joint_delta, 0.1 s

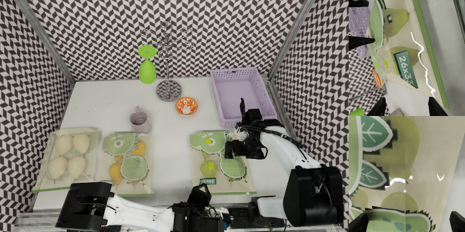R joints 2 79 50 -59 -10 1, 222 -268 75, 2 16 -99, 2 -99 -16, 94. L joints -97 106 65 -25 -50 33, 80 -102 98, 72 -36 -60, -52 29 -80, 51. Camera -88 -14 861, 55 0 -83, -2 -100 -2

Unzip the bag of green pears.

R621513487543504696500 L440567425787335532499
